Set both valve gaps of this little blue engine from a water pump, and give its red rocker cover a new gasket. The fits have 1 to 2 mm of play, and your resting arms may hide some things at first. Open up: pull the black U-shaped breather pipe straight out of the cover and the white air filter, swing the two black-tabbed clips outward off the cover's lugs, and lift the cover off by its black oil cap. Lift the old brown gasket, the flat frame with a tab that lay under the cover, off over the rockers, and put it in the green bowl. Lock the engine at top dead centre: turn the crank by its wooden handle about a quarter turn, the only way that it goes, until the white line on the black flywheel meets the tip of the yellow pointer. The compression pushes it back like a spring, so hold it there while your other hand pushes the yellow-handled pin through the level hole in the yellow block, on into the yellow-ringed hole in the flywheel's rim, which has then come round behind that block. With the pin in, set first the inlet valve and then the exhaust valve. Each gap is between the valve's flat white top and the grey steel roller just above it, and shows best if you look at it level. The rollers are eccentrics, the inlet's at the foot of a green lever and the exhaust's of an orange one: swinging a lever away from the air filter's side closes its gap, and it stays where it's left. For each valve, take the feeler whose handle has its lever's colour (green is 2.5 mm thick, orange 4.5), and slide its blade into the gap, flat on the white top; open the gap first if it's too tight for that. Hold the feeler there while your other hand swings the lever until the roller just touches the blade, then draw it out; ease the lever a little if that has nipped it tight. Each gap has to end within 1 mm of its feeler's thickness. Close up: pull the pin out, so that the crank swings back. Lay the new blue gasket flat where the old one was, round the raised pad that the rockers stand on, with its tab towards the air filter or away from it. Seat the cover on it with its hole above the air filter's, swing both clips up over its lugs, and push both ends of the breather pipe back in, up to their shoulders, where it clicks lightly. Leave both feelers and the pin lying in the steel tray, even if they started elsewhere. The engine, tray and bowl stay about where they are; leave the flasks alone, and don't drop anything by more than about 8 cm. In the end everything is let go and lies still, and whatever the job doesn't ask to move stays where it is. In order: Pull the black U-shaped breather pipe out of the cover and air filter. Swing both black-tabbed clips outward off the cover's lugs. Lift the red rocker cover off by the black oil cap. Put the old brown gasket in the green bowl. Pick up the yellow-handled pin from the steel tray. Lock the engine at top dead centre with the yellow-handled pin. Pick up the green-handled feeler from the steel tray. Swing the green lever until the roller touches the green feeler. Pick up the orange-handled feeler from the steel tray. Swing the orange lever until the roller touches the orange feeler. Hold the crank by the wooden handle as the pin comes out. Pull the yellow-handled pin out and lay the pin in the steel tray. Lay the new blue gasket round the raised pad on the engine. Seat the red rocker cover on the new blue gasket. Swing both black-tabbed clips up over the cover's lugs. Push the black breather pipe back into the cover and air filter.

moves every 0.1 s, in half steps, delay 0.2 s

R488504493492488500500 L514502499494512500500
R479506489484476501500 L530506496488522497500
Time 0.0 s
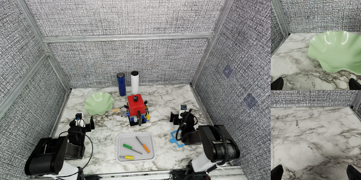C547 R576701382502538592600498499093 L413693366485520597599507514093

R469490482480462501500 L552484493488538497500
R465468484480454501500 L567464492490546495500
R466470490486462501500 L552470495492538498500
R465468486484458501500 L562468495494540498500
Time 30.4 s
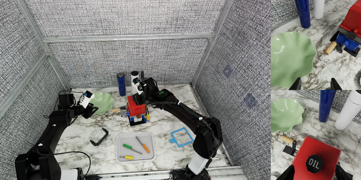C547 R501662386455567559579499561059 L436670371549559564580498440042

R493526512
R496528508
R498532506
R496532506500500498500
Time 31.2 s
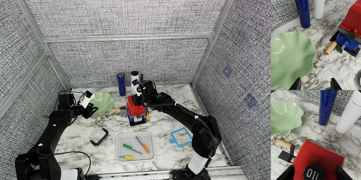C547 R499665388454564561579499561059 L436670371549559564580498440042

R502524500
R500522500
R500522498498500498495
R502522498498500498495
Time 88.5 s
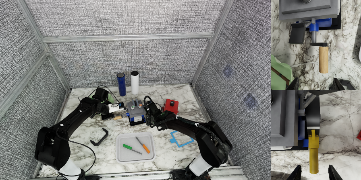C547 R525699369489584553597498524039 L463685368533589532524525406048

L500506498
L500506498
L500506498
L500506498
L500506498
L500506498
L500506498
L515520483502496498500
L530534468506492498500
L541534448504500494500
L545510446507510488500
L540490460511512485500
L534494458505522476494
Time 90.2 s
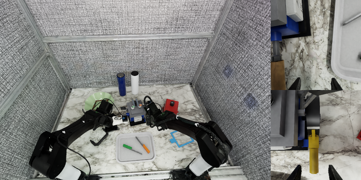C547 R525699369488584553597498524039 L472699350546587519511516402042

L525512439488542469500
L526516437484544471495
L526522435481544473495
L519512449485532479500
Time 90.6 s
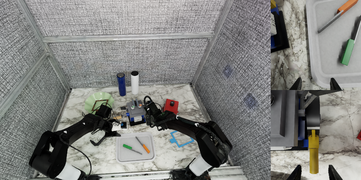C547 R525699369488584553597498524039 L476702341559580504494509401038

L517508451487530481500
L519502455487528483500
L519506455485528483500
L514502465487520487500
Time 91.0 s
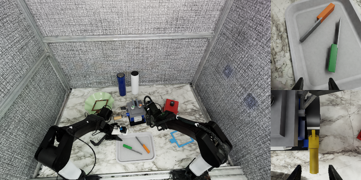C547 R525699369488584553597498524039 L478706335566575489478505402036

L512496473491518489500
L511494477490516491500
L511498477490514493500
L511500477488514493500
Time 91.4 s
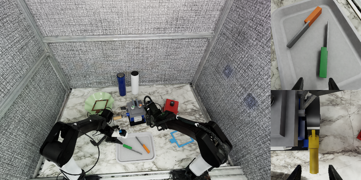C547 R525699369488584553597498524039 L479708332567571480470502405036

L511498477488512493500
L509496482490510493500
L507490490494506496500
L504488496496504496500
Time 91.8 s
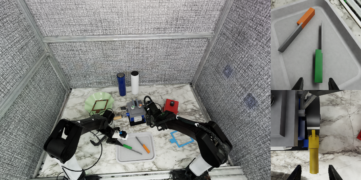C547 R525699369488584553597498524039 L480710329567569474465499406036

L502486498
L502486496
L502488494
L502488494494500498500
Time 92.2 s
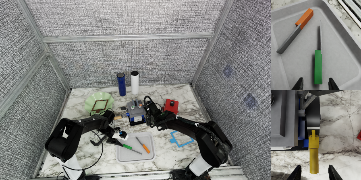C547 R525699369488584553597498524039 L481710330568569474464500407036

L502488494494500498500
L502490494
L502492496
L500496498
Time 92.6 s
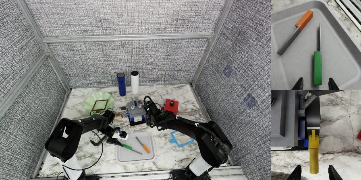C547 R525699369488584553597498524039 L481709329568568473464499407036

hold
hold
hold
hold
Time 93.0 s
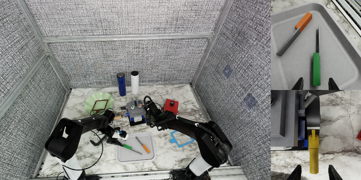C547 R525699369488584553597498524039 L481709329568567472463498407036

L506518504
L508532506502498498500
L509540511504496496500
L508532506502496496500
L508528502
L510524501
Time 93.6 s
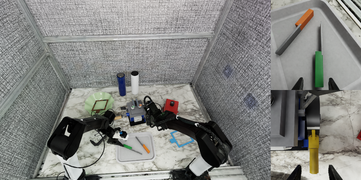C547 R525699369488584553597498524039 L481713330569567473464499407036

L508528494
L506524492
L505522490496498502500
L505520488
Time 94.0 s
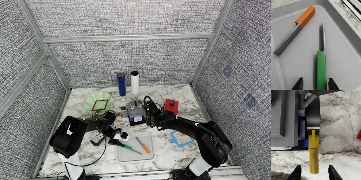C547 R525699369488584553597498524039 L483716330570567473464500407036

L505522484494500502500
L503520484
L503516488
L500512492
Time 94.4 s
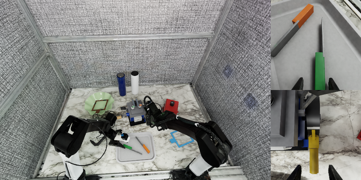C547 R525699369488584553597498524039 L483717329569566472464498407036

L500510494
L500510494
L498510492
L498508494
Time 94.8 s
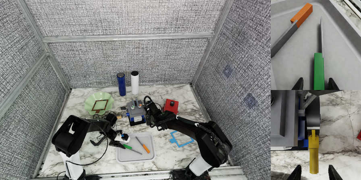C547 R525699369488584553597498524039 L484718328569566472464498407036

L498506496
L498506498
L498506498
L496506498
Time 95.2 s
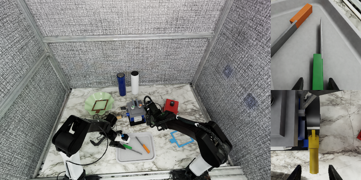C547 R525699369488584553597498524039 L484718328570565472464497407036

L496504498
L496504500
L496504500
L496504500
L496504500
L496504500
L496504500
L496504498
L496504498
L496504500
L496504500
L496504498
L498504498
L498504498
L498504498
L498502498500500502465
L498502498500500502465
L500500504502500500485
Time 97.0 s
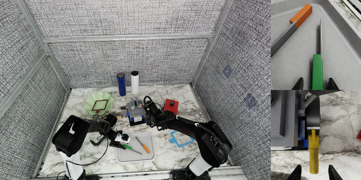C547 R525699369488584553597498524039 L484718327570565471464496407015

L502500506502500500488
L502500506502500500488
L502500504502500500488
L502500506
L502500506
L502500506
L502500506
L502500506
L502500506
L502500506
L502500506
L502470506
L500440506
L502440506
L495420520
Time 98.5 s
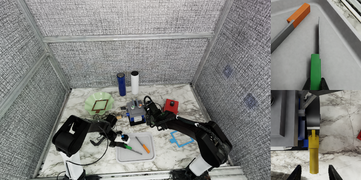C547 R525699369488584553597498524039 L483718327568567470464495407014

L494402536505500490490
L493386548505500488490
L493392546517488483490
L496406530525480479490
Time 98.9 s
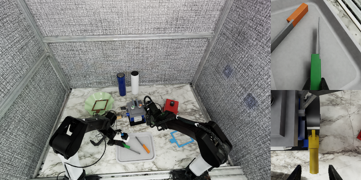C547 R525699369488584553597498524039 L480711330565570469463493407014

L499424518533474478490
L506434528539468478490
L511440547543466478490
L513438557547464481490
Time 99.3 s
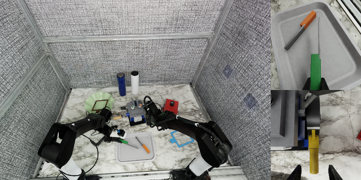C547 R525699369488584553597498524039 L477704330569571483471505404014

L514434565551464481490
L512430565553464481490
L512428565553464483490
L513424563553464483490
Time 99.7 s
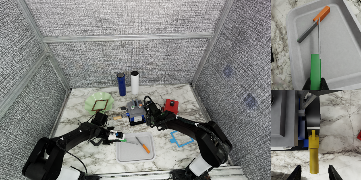C547 R525699369488584553597498524039 L475703333569572508488523403014

R494492500498484500500 L511420561553464485490
R486484497496468498500 L507418558555464485490
R480468497498456498500 L505416556555464487490
R474452499502450500500 L505414554557464487490
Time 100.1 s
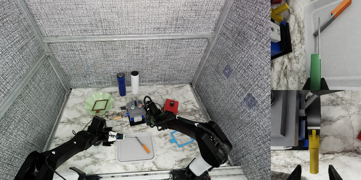C547 R524699368487584552596498529039 L473702337564570532502541409014

R474440499504446500500 L505410550557464487490
R474430497506442500500 L503406548559466487490
R474426497506442502500 L503402546559466487490
R474428495506440502500 L503400546559466487490
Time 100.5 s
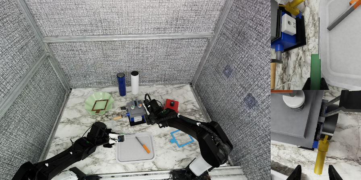C547 R521694370476584549587496549039 L472700339553565554510558419014

R474432493506440502506 L506398544559466489490
R477432489506440502506 L504398542559468489490
R475430489506440502506 L502392540561466489490
R475432489506440504500 L500390540563464489490
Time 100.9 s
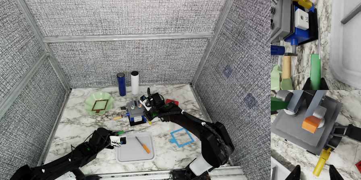C547 R517684372463582544571494570044 L471698341541557571512574434014

R473438488504440504500 L502386536563464491490
R473450486502440504500 L500390534561464491490
R469458488500442502505 L500388532559462491490
R467458488502442504505 L500386530557462491490
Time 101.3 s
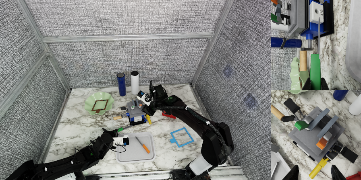C547 R513672374451578539551490585047 L470693343526543586510588453014

R456462496504442506505 L500388528555464491490
R452470499504442506500 L501386526555464491490
R448492499504442506500 L501386524553464491490
R450510495502444506500 L501386522553464489490
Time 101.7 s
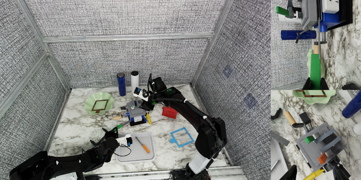C547 R506665377442576529528486595053 L469689346508528596501596472014

R469514486498458506500 L503390518543474480490
R473514488498464506500 L507404514539480478490
R474508491498468508500 L513418511533484476490
R472504496498468508500 L520436509529488478490
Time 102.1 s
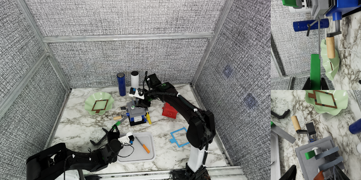C547 R499668379437575518509484598053 L467685347493513599492599486014

R476508495496472508500 L520440509527492477490
R485506489494480506500 L518434509526496469490
R493502486494486506500 L518438507522498467490
R495494486496490506500 L520444505518502467490
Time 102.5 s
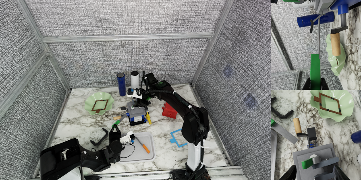C547 R496670381434574512498482598053 L467685348487507599485598491014

R495492490496492506500 L522456505514504471490
R494492494496494506500 L524464505511506475490
R496494496494494504500 L524468505511506475490
R496496494494496504500 L524466505511506475490
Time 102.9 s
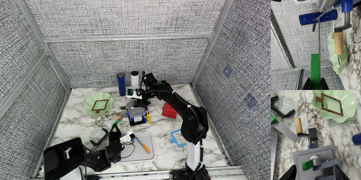C547 R495670381434574512496481598053 L467685348486506599485599492014

R499500490492496504500 L524460507514506473490
R501502488492496504500 L522456507514504471490
R503502488492496504500 L522454505514504469490
R503502488492496504500 L522454505514504469490
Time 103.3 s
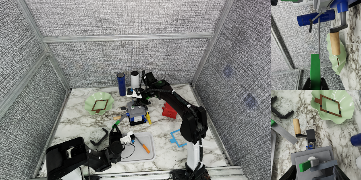C547 R495669382434574512496481598053 L467686348486507599483598491014

R501502488492496504500 L522454505514506469490
R499502490494496502500 L518456505514504471490
R498502494 L514464505511504477490
L510474503507504482490
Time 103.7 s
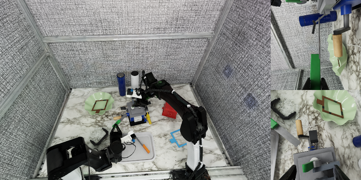C547 R494669380432573509494483598053 L469684348486505599489599494014

L506484500505504488490
R500494504 L504492500502504496490
R500494504
L502506500
